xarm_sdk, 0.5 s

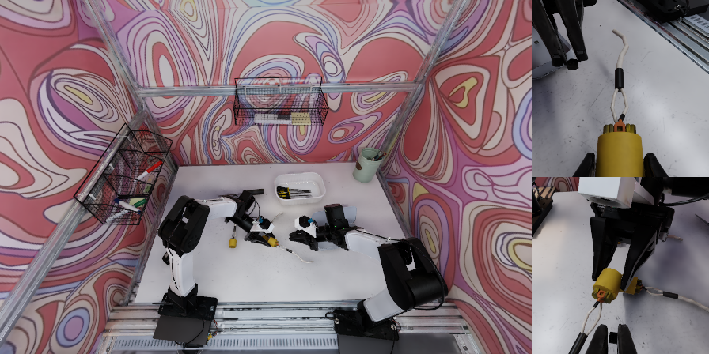R 248 -56 114, 0 93 -37, 100 0 -1, 7. L 243 31 77, -33 -82 -47, -92 39 -2, 31. Camera -134 -10 897, 65 8 -75, 9 -100 -3
right.set_servo_cartesian([247.8, -56.0, 113.8, -178.3, -68.1, 88.2])
right.set_gripper_position(59)
left.set_servo_cartesian([243.5, 31.4, 76.8, -177.6, -61.7, -114.9])
left.set_gripper_position(273)

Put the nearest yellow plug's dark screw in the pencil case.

right.set_servo_cartesian([281.4, -215.3, 73.0, -179.7, -35.9, 72.9])
right.set_gripper_position(24)
left.set_servo_cartesian([243.6, 31.4, 76.6, -177.5, -61.6, -115.0])
left.set_gripper_position(0)
